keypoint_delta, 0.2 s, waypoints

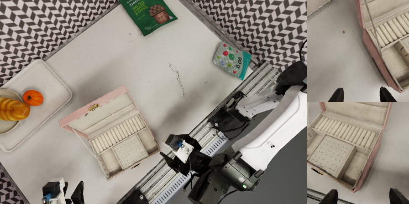R 56 580 -39, -67 66 34, 55 14 82, 60. L -251 581 -164, -3 75 66, 100 0 5, 43. Camera 752, 1 98 19, 100 -1 0

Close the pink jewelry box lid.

R514490527502505463476494488 L480492481522483512513487523
